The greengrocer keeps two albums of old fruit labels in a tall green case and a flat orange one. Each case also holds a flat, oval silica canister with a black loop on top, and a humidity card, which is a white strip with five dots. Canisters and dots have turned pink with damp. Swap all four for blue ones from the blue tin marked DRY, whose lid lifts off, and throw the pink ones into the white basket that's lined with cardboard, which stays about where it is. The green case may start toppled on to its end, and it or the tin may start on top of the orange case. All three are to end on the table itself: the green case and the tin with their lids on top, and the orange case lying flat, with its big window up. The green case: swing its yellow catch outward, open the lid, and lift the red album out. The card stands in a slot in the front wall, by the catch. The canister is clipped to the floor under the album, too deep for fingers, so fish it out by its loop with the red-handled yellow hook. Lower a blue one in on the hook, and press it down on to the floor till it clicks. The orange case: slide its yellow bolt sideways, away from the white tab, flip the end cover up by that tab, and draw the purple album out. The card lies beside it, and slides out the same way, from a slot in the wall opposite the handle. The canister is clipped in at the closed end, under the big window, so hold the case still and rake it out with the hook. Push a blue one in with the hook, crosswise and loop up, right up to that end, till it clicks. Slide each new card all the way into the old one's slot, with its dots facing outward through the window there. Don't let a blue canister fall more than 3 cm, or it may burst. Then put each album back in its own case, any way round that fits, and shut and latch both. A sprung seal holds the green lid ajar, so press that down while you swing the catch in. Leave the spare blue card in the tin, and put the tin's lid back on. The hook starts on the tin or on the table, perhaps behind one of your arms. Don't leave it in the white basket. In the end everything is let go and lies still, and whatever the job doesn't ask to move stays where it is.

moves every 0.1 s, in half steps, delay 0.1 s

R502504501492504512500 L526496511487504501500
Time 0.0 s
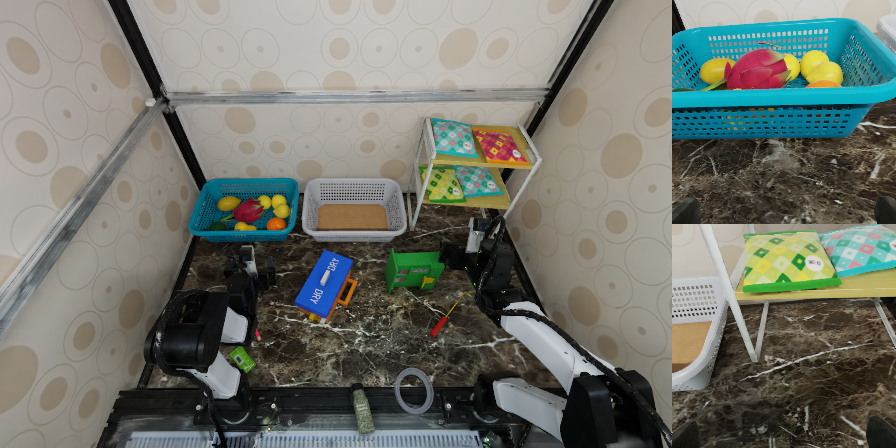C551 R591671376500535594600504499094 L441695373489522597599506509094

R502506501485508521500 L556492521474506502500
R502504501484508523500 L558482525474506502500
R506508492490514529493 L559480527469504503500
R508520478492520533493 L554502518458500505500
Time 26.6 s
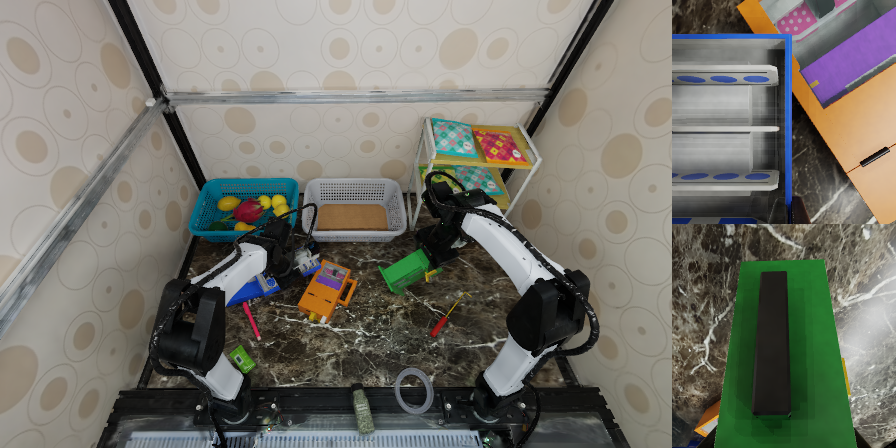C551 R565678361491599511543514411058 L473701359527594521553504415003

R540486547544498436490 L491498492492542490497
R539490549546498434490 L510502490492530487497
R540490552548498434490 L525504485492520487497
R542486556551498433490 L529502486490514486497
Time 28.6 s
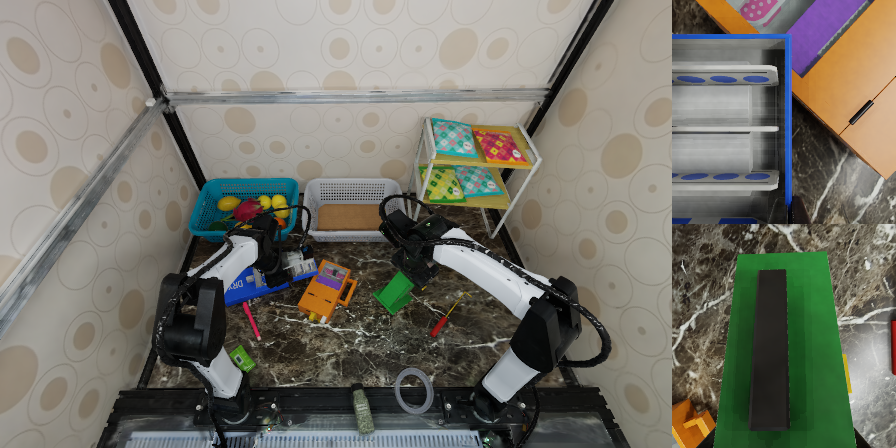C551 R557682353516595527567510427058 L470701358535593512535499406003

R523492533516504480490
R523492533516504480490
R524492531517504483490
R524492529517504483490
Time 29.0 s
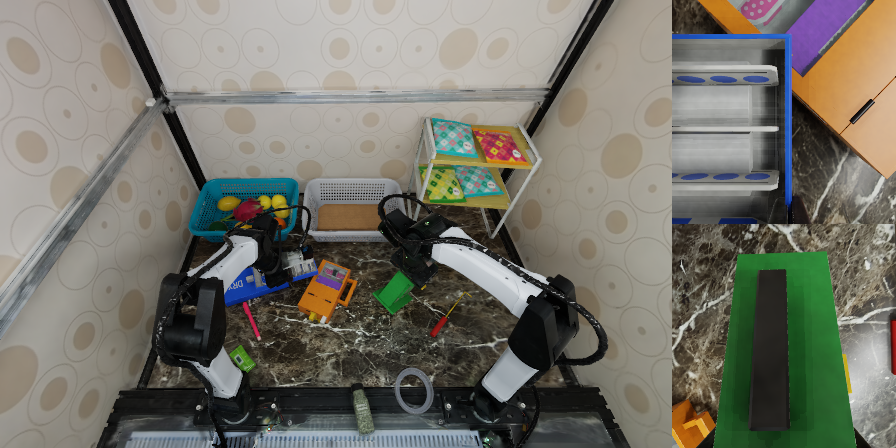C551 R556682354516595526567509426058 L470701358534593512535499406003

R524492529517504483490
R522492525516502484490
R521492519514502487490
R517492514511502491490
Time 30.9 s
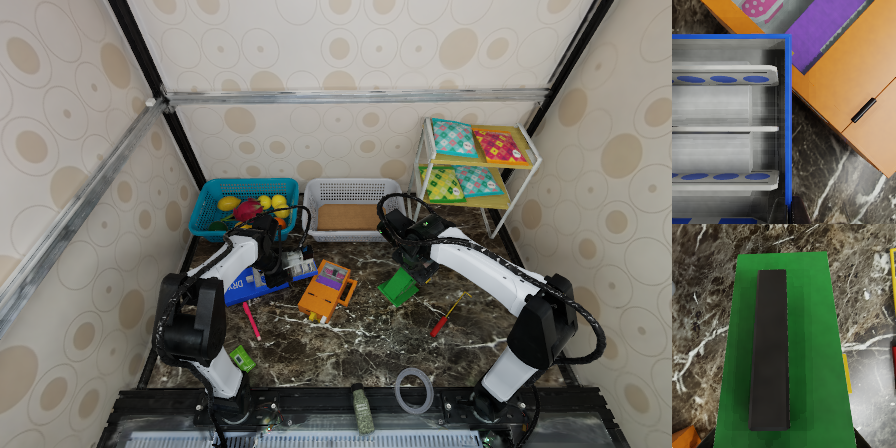C551 R559681357524591533567510426057 L470701358534593512535499406003

hold
R501486498
R501470498
R504464505502498494490
R503460514510498490490
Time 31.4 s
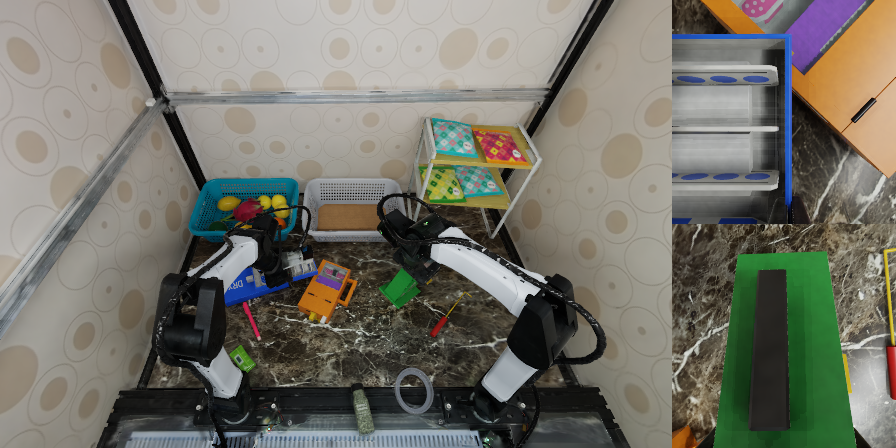C551 R560680357525591532567508426057 L470701358534593512535499406003

R506472523514496483490
R507484525516496477490
R509492526517494475490
R509496528517494473490
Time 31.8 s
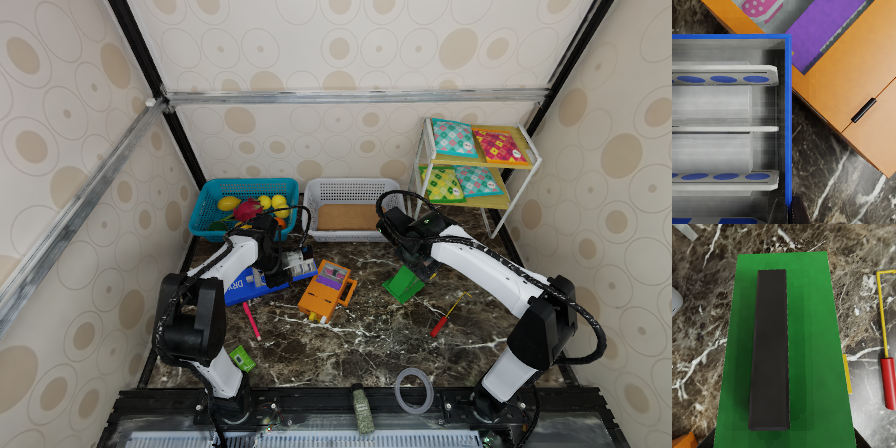C551 R561676358530588537568508428057 L470701358534593512535499406003

R511502530517496473490
R512508532518496471490
R513512534517496468490
R515514535518496466490
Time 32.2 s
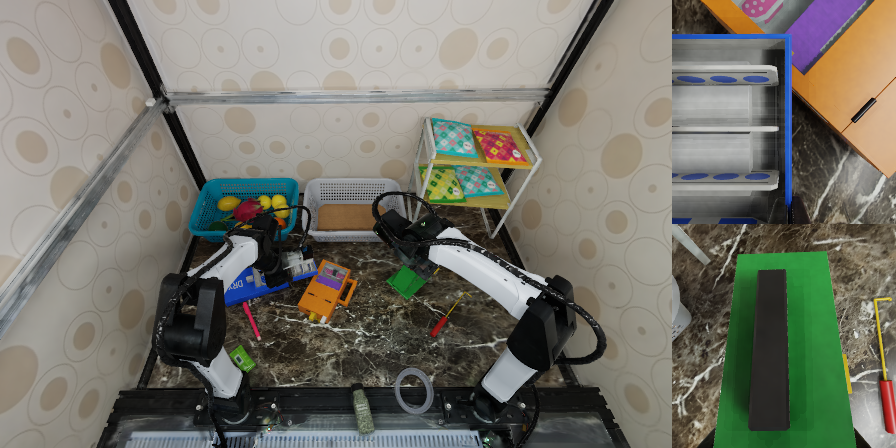C551 R563675360536582544571506430057 L470701358534593512535499406003

R514514536518496466490
R513514538519496465490
R511524537519496465490
R512532535518496466490
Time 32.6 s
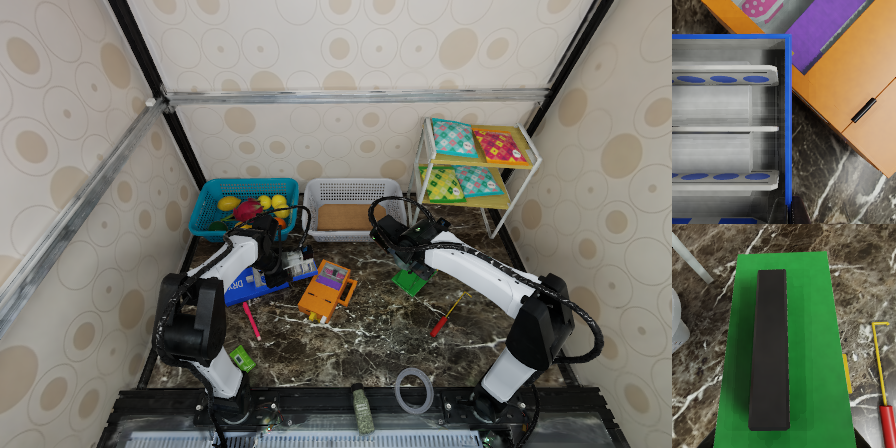C551 R565676363543575550573503432057 L470701358534593512535499406003

R508540530515498474490
R506536526512498479490
R502530526511500484490
R503518524511500484490
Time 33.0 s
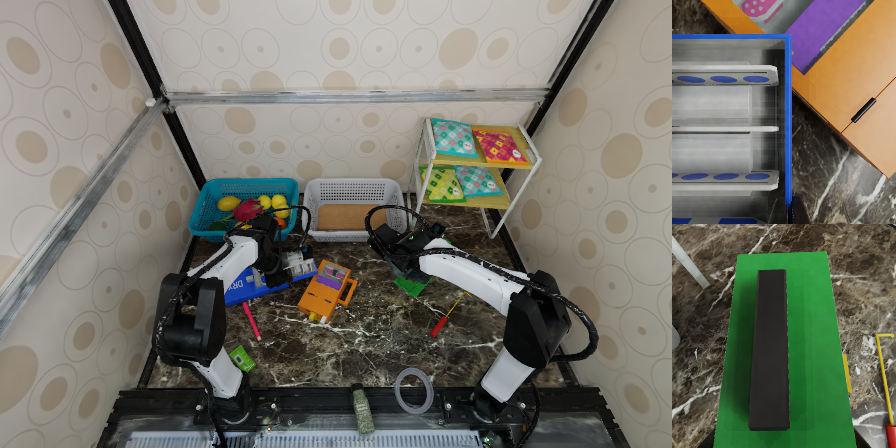C551 R565682364547571552574500433057 L470701358534593512535499406003

R504518522511500484490
R506518519510500482490
R507522517510500482490
R507522517509500484490
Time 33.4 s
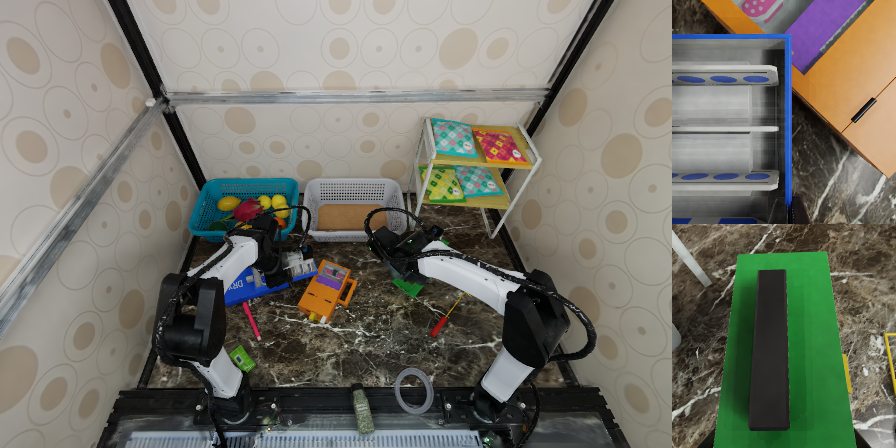C551 R565684364546571554575502433057 L470701358534593512535499406003

R506524519509502484490
R505516518509502484490
R505512518509502484490
R509508516509502484490
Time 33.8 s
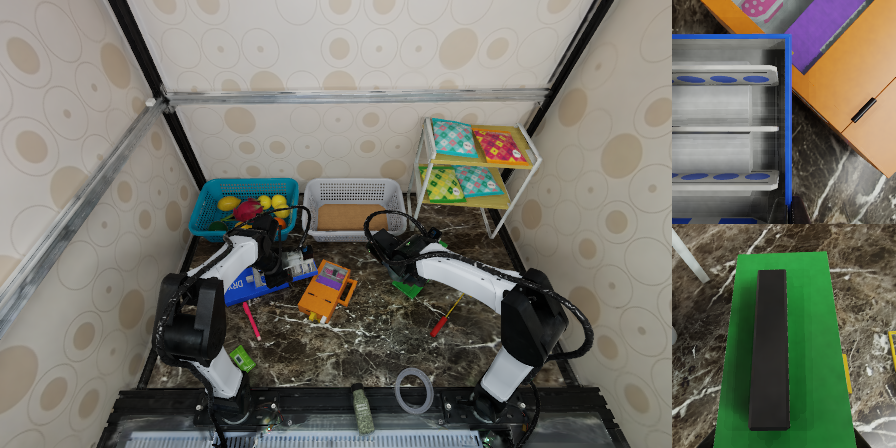C551 R565687365546571554575501434057 L470701358534593512535499406003

R509506516507502483490
R510506514507502483490
R510506514507502483490
R508502513507502486490
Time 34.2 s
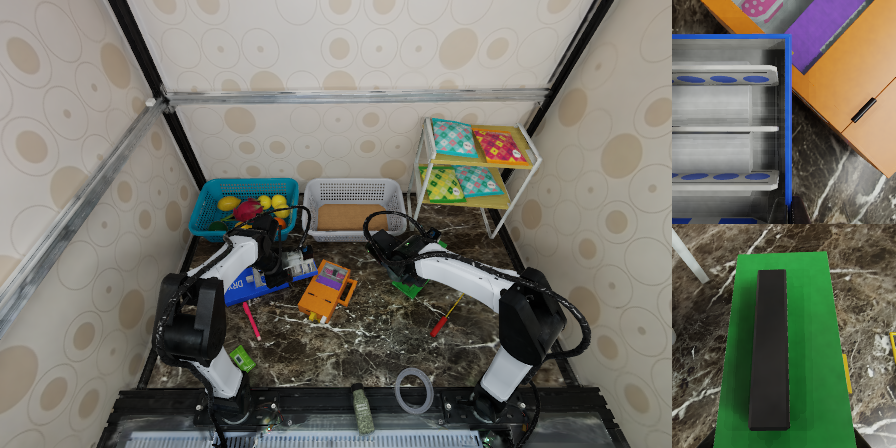C551 R565688365548570554575500434057 L470701358534593512535499406003

R508496510508500488490
R505490506507500493490
R505492503505500493490
R504496501
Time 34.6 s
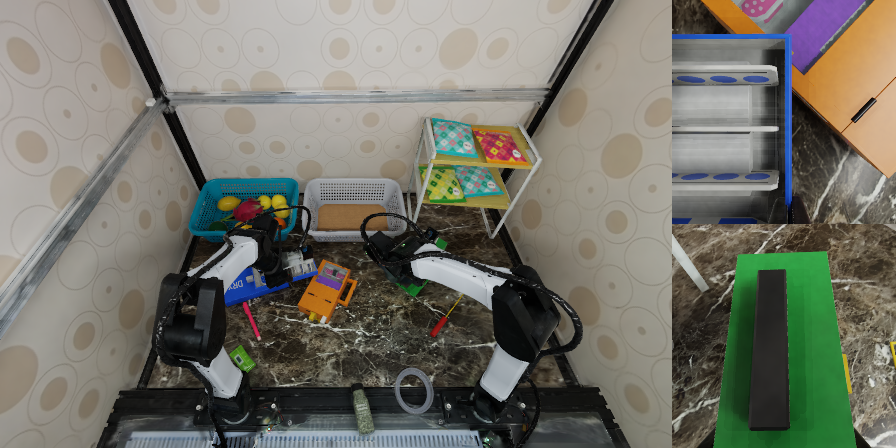C551 R566688367551566556575499433057 L470701358534593512535499406003

hold
hold
hold
hold
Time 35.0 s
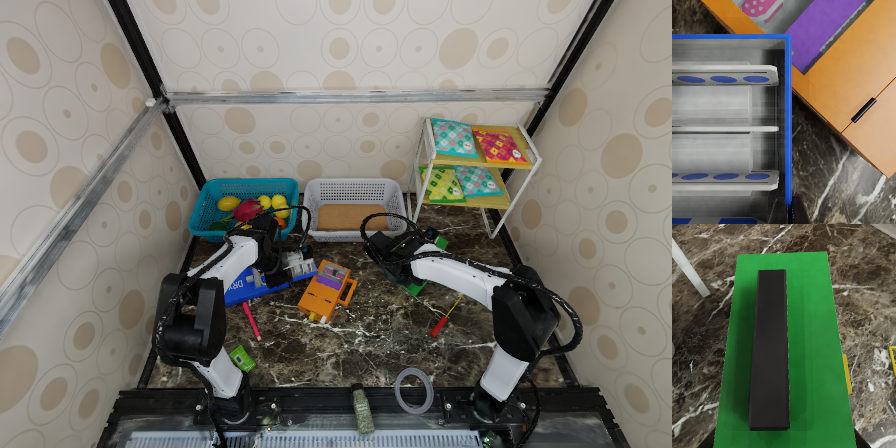C551 R566687367552565556574499433057 L470701358534593512535499406003

R499508497
R499514497
R501514498
R500516500
R499516502
R496512502
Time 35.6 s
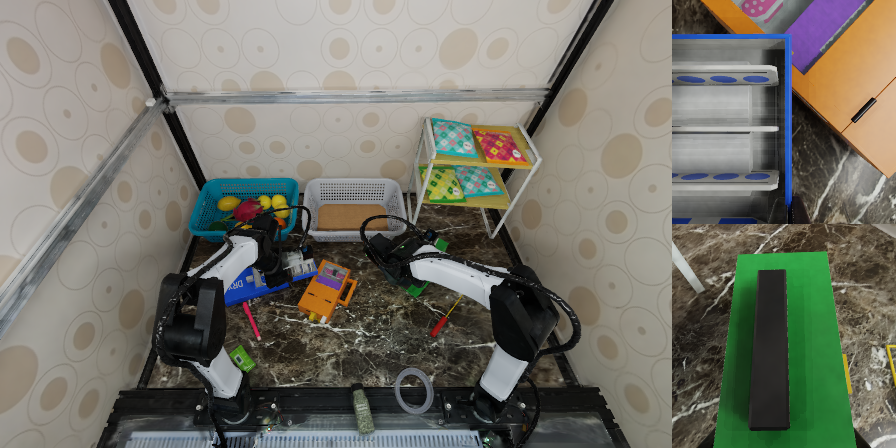C551 R566689366552565556575497433057 L470701358534593512535499406003

R498516503
R496518502
R498514503
R498510503
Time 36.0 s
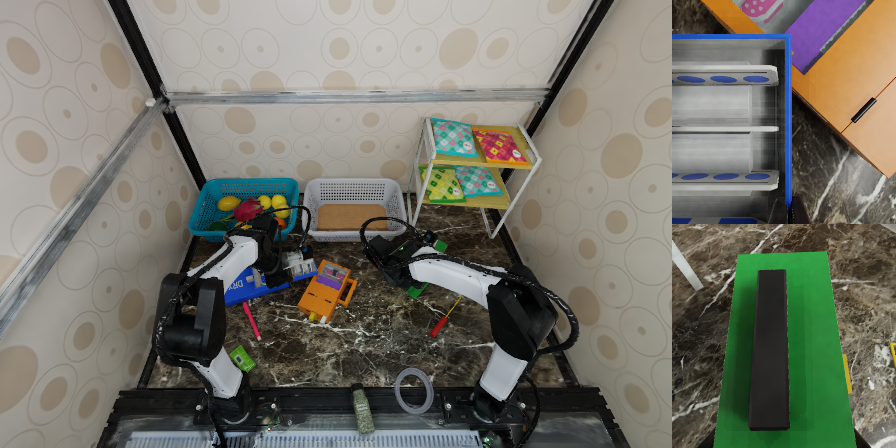C551 R566691366552565556575497433057 L470701358534593512535499406003

R497508501
R497508501
R498508499
R498508499
R498508499
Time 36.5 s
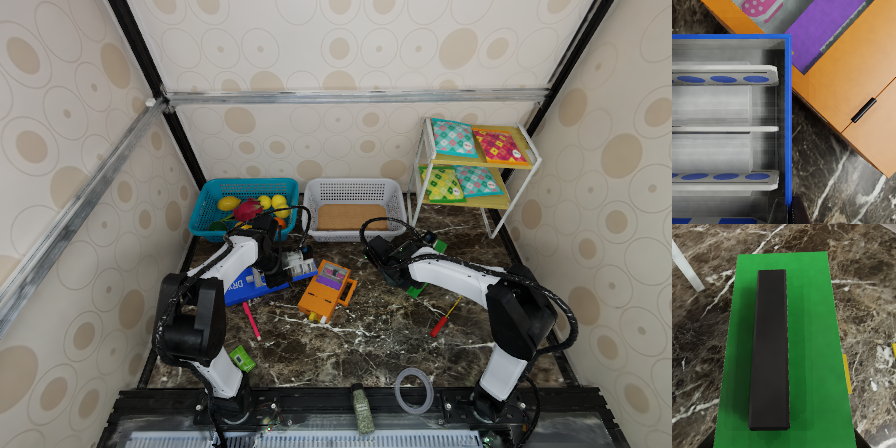C551 R566691367552564556575498433057 L470701358534593512535499406003

R498506499
R498506499
R498506499498500503524 L490500500499500497497
R498506499498500503524 L481498499
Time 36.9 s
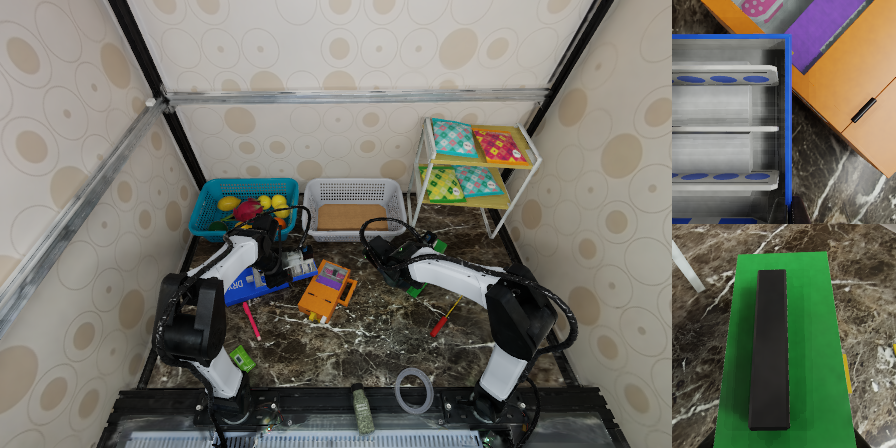C551 R566691367552564557574498433058 L470701358534593512535499406003

R484488481498500503521 L474498499
R465478459491500506500 L468498497
R451462444487498508500 L466498493
R451456437484500509500 L467496492
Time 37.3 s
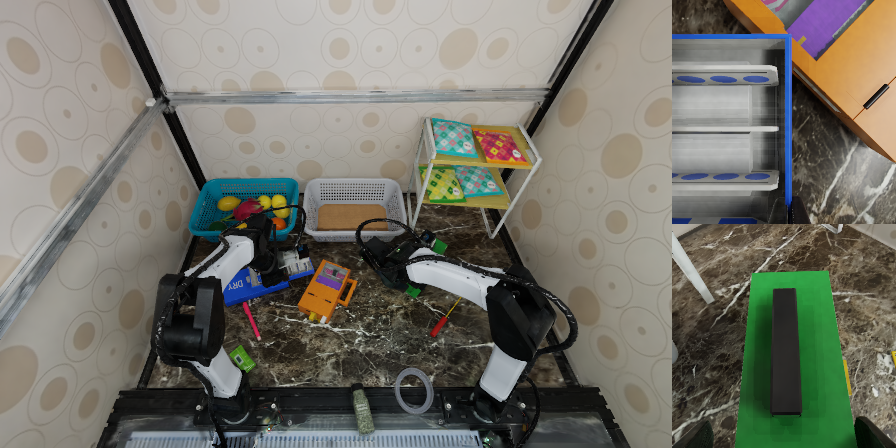C551 R563686366553559561575500434080 L466701359534593513536500407003

R457478439471498514500 L478496490498504496497
R457500443458494519500 L490496490498504496497
R446532451446490526484 L500496490498504496497
R433554453438488530484 L502496490498504496497
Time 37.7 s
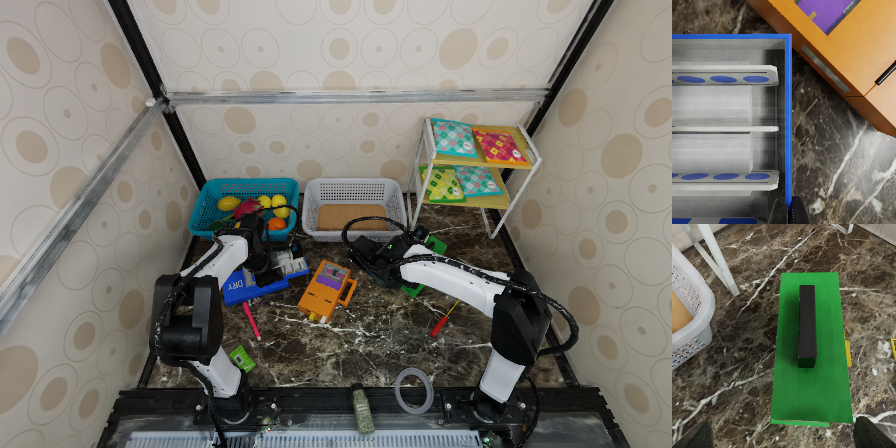C551 R556678362548563561577503437077 L463701359534593513536501407003

R414574455432482531476 L501496491
R404582456431480530484 L501496491
R425568453441484525491 L500496493
R421562453443484526484 L499498494
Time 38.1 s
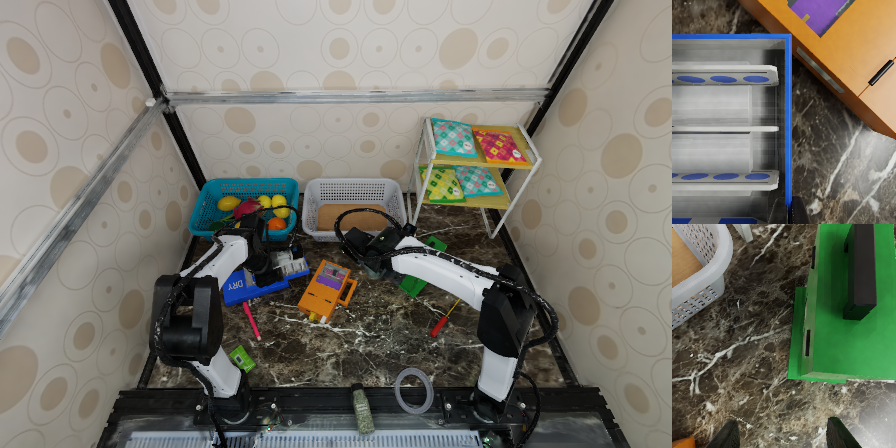C551 R545683362537578551581500441050 L463701358535593513534500406003

R415558451441482529484 L498498496
R426550456449484525492
R421554453445484527487
R422552448443482526487
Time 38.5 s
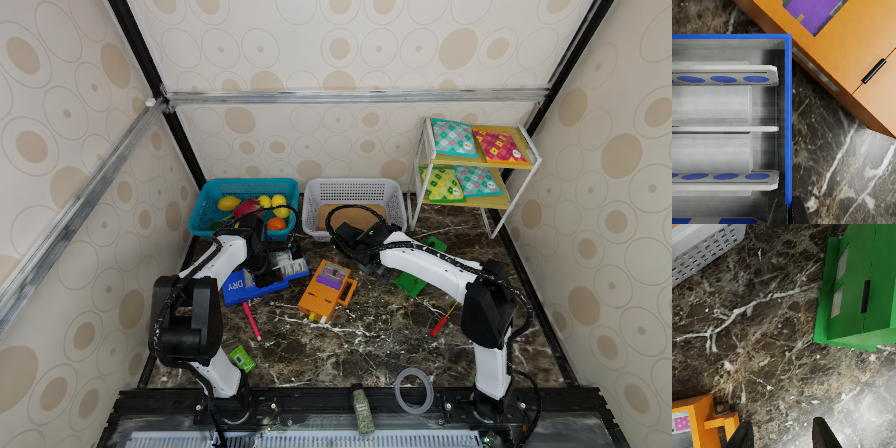C551 R536688361527587541584499446032 L463700358536593512534499406003

R426544452449486525493
R433546449449486525500
R440542446449486525500
R440538449450486524500
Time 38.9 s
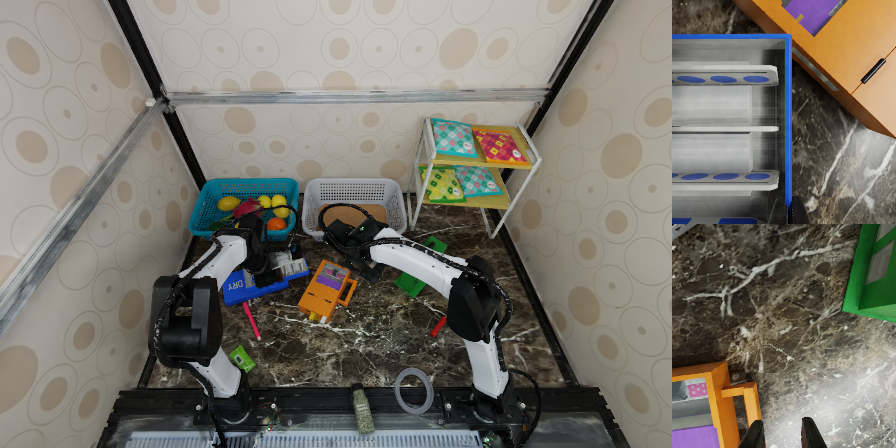C551 R527692361518593531587499451022 L463700357536593512534499406003

R448534452454488521500
R458536452455488520500
R466536450456490521500
R470534452458490519500
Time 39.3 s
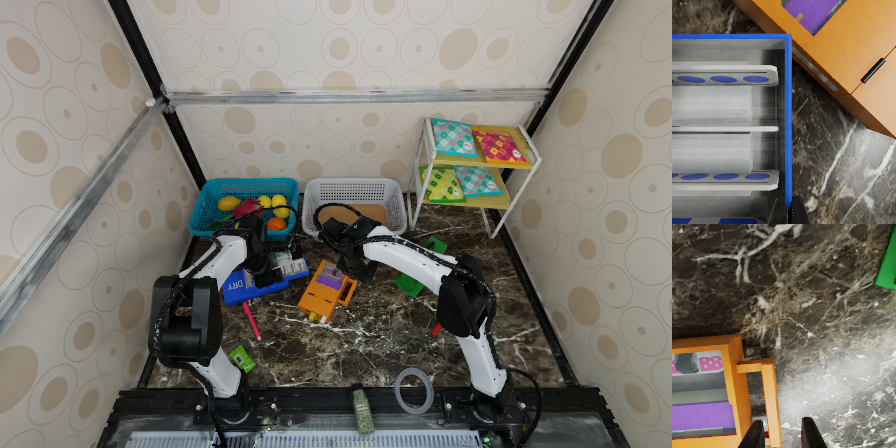C551 R522696359512597522590499456022 L463700357536593512534499406003

R471532458459492520500
R470532462462492520500
R468530461462492520500
R470524462465494519500
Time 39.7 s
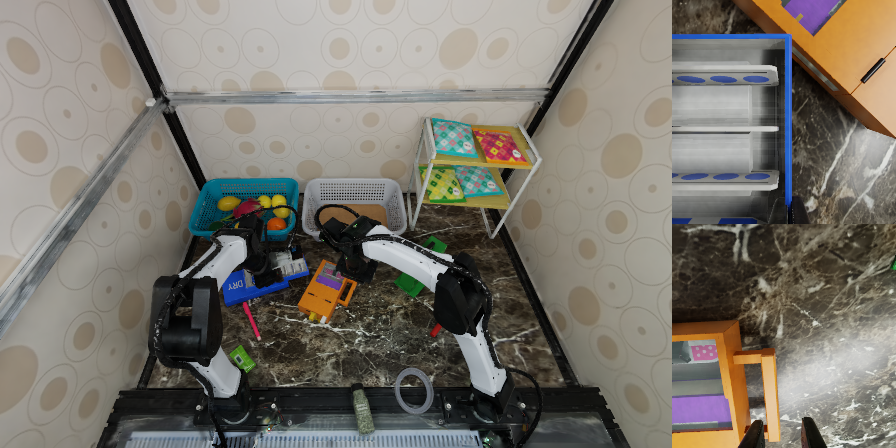C551 R520699358508599515591498459022 L463700357536593512534499406003

R472518463469496517500
R476514464471496517500
R478512465474498516500
R478512465475498515500
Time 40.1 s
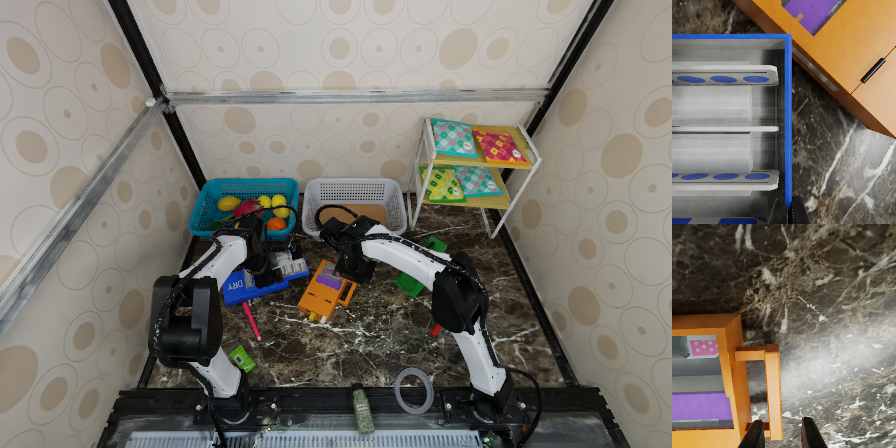C551 R519700358506599511592499461022 L463700357536593512534499406003

R479510466475498515500
R481510468476498513500
R483508471479500512500
R485504475483500510500
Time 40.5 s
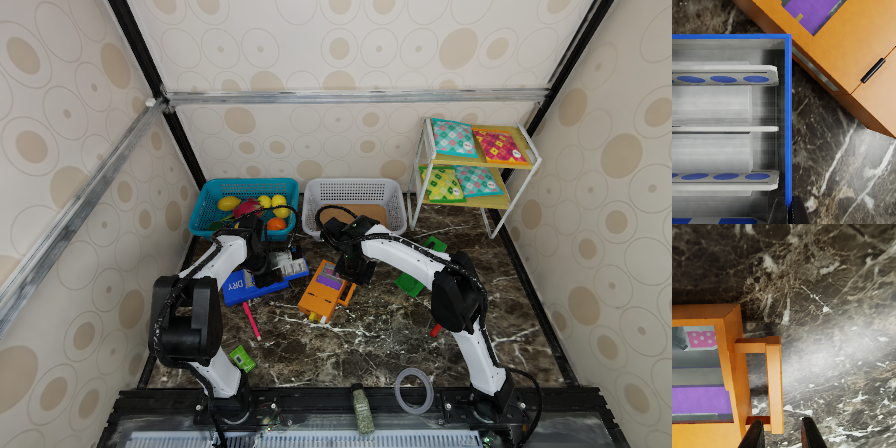C551 R518701356503600507592499461022 L463700357536593512534499406003

R486500481487500508500
R490500486491500506500
R494500491
R498500496
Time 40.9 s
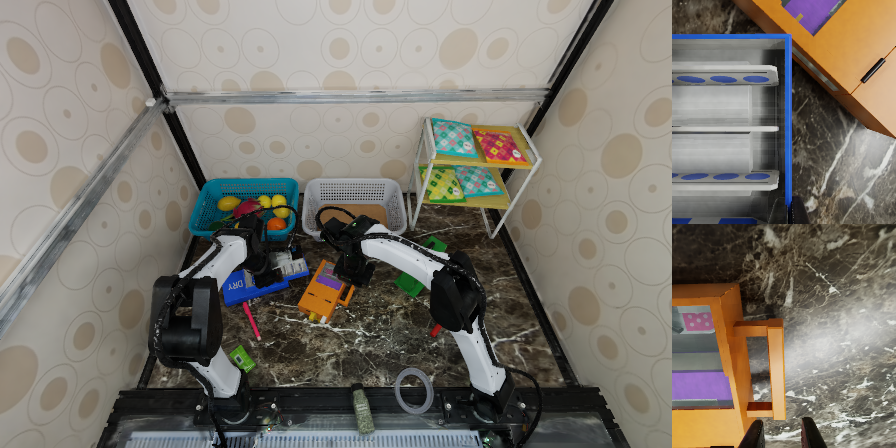C551 R517701354500600501592501461022 L463700357536593512534499406003

hold
hold
hold
hold
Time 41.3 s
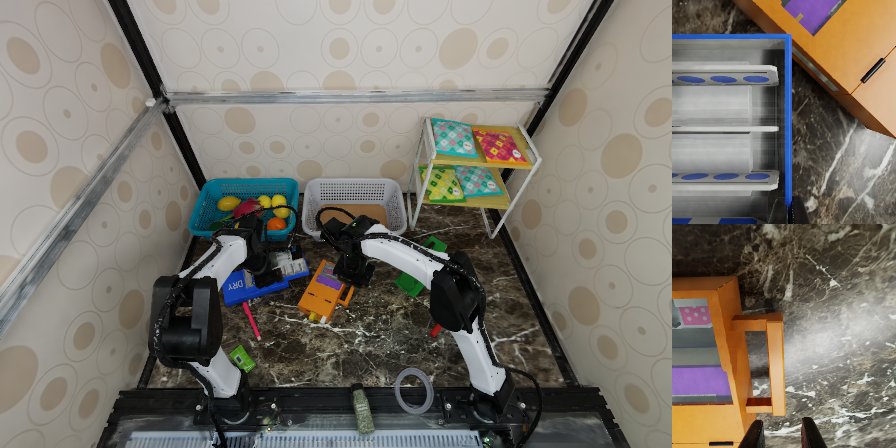C551 R517701353499600500592500461022 L463700357536593512534499406003

R500524500501498496500
R499548497499498494500
R501560498499498494500
R503562499
R502552504
R500542507
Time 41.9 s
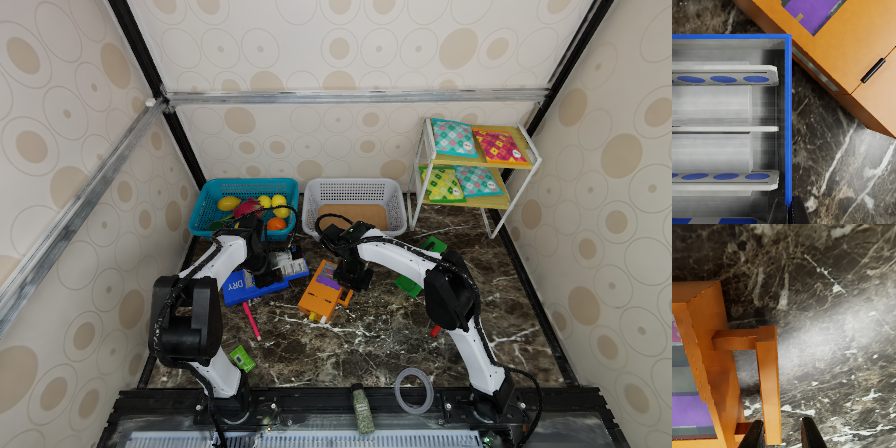C551 R517708353502600497592497461022 L463700357536593512534499406003

R499540504
R501542503
R502536501
R502534501
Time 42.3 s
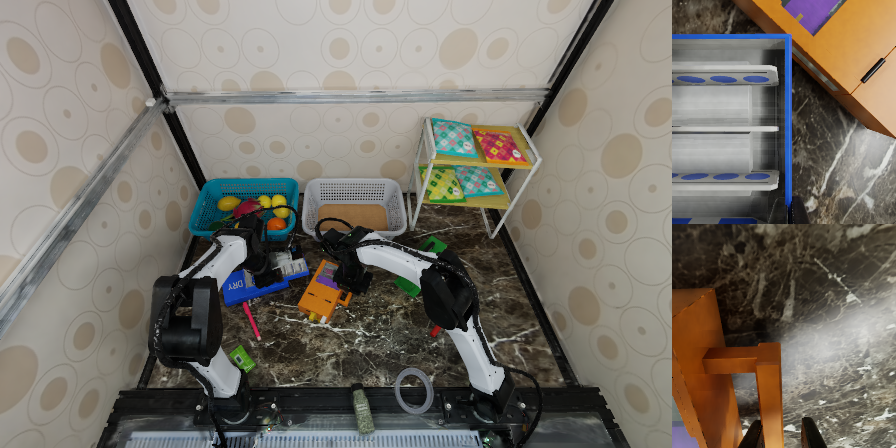C551 R517713353501600498592498462022 L463700357536593512534499406003

R502530501
R504530501
R504526501
R501514503504500501500
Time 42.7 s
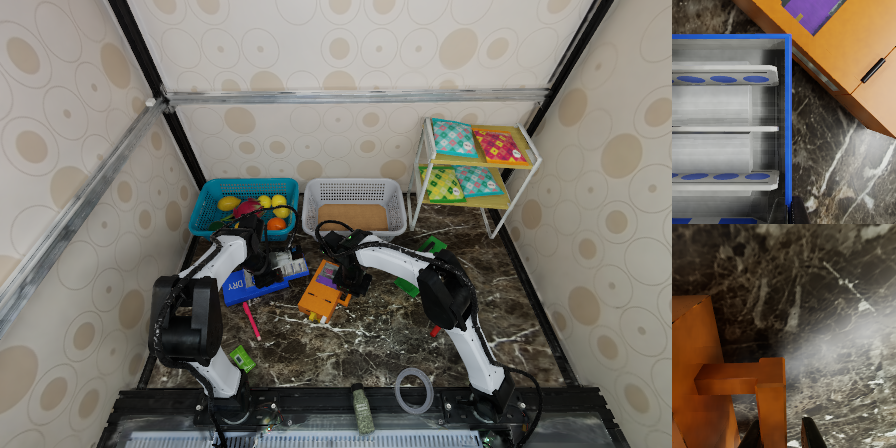C551 R516716353501600498592499462022 L463700357536593512534499406003

R498500506506500502500
R499498504
hold
hold
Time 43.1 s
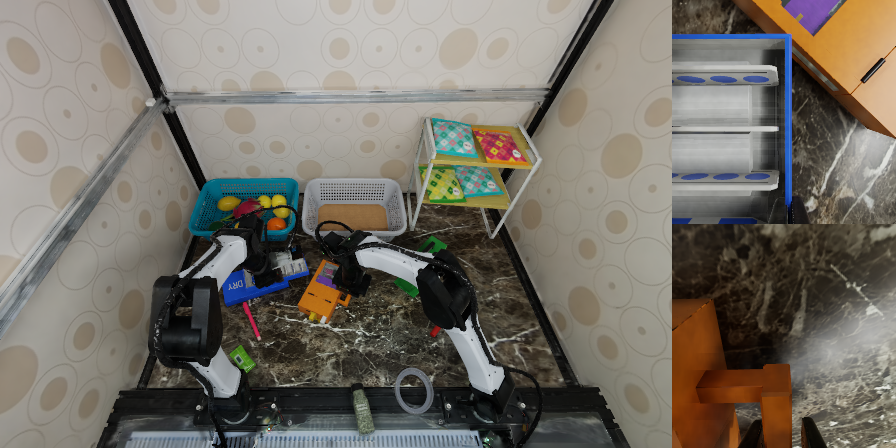C551 R516716353500600499592500462022 L463700357536593512534499406003

hold
R501498503504500501478
R502498501504500501478
R503496499503500499491
R504496501503500499490
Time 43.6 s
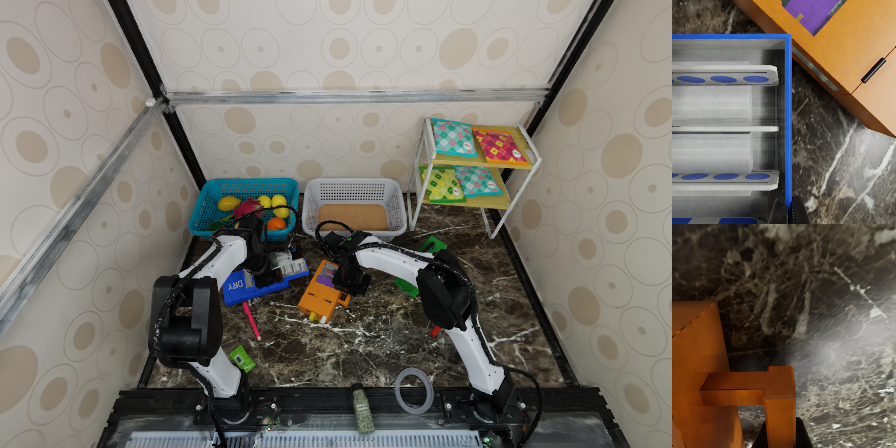C551 R516717354499600500592500462011 L463700357536593512534499406003

R504496501501500498490
R504498501
R504496501
R504498501
R504498501
R504498501
R504498501
R503498499
R503498499
R504498501
R504498501
R504498501
hold
R503498499
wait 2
R504498501
R504498501
hold
R503498499501490498490
R502498497501482498490
R503498495501474498490
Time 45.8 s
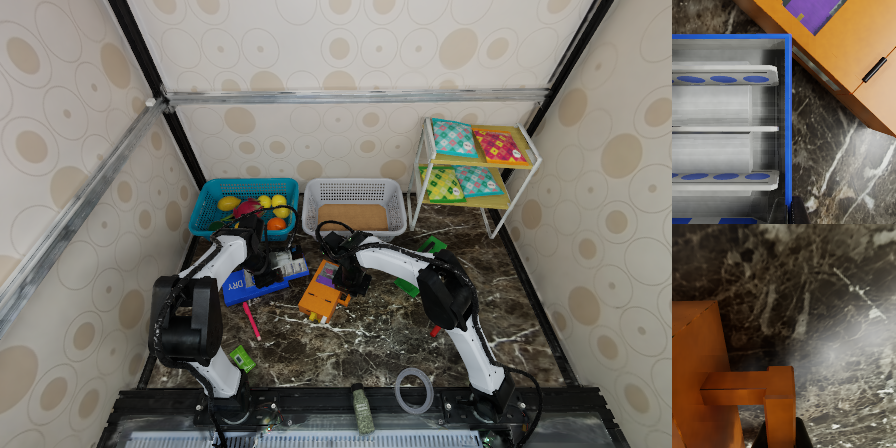C551 R516716354499600501593501463011 L463700357536593512534499406003

R503498495500468500490
R502500494500464500490
R498500492499460502490
R497500491498456503490
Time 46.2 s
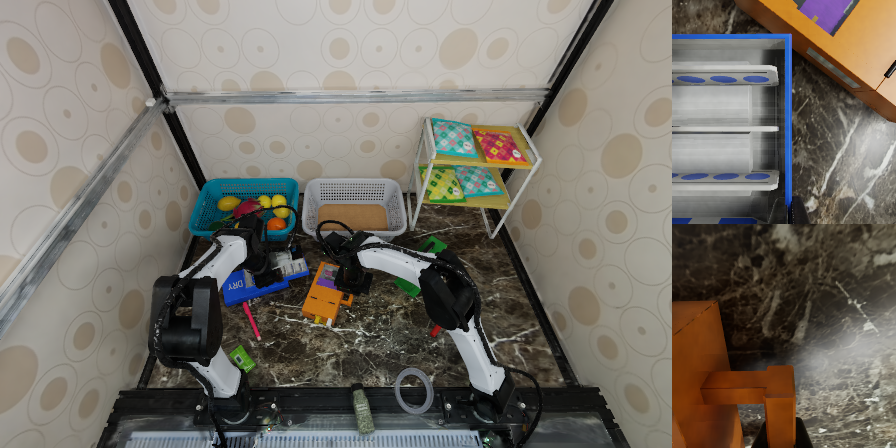C551 R518716354501600502597499474011 L463700357536593512534499406003

R494502488498452503490
R491502489497450505490
R487502486497450505490
R486502485495450507490
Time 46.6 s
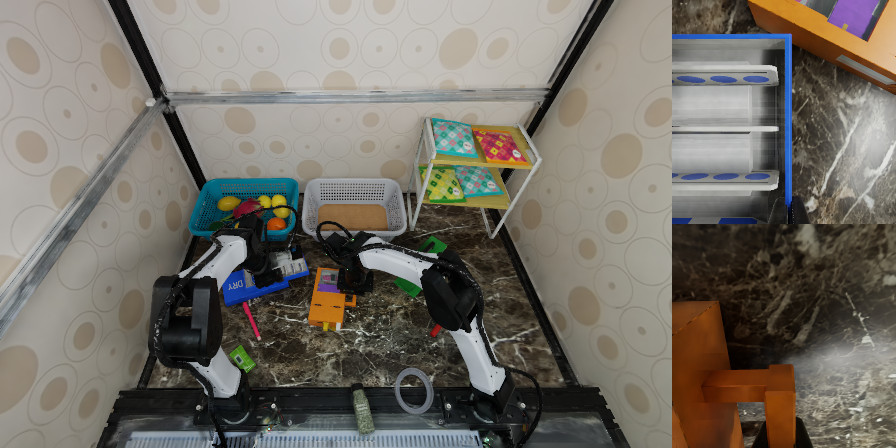C551 R519716354502600503600498493011 L463700357536593512534499406003

R484504484494450505490
R484504481493450507490
R482504480493450507490
R482506477493448507490
